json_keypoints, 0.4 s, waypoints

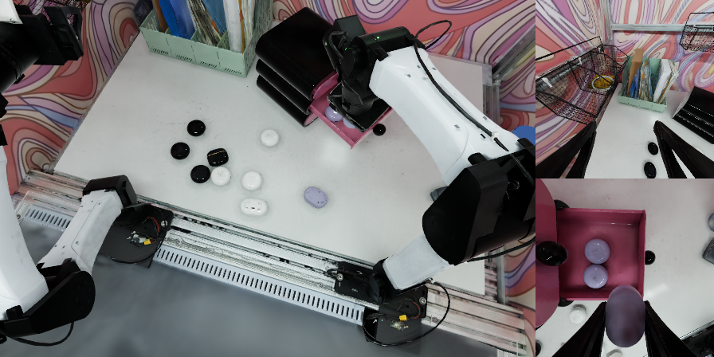R 320 -151 163, 32 -18 -93, -51 -86 -1, 41. L 198 362 387, 93 23 -27, 24 -97 0, 72. Camera -96 -66 696, 38 10 -92, 28 -96 0
{"right": {"points": [281.3, -129.4, 274.3, 335.7, -124.5, 163.2, 304.7, -177.4, 162.6]}, "left": {"points": [86.1, 334.3, 419.6, 209.2, 317.9, 387.0, 187.0, 406.6, 386.7]}}

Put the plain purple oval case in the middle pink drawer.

{"right": {"points": [375.1, -166.8, 262.1, 427.3, -172.1, 152.7, 407.1, -202.0, 150.5]}, "left": {"points": [85.9, 334.2, 419.7, 209.0, 317.7, 386.9, 186.7, 406.6, 386.6]}}
